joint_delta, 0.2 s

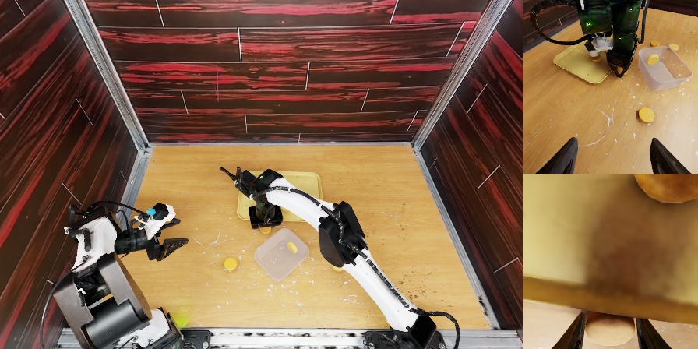R joints 45 152 139 -76 1 36, 350 57 13, -1 -1 -100, 18 -98 0, 47. L joints 34 82 52 -68 62 99, 251 295 171, 43 -77 -47, -87 -49 1, 64. Camera -116 57 885, 62 1 -78, 1 -100 -1

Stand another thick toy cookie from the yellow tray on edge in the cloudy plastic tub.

R500502508491497500487
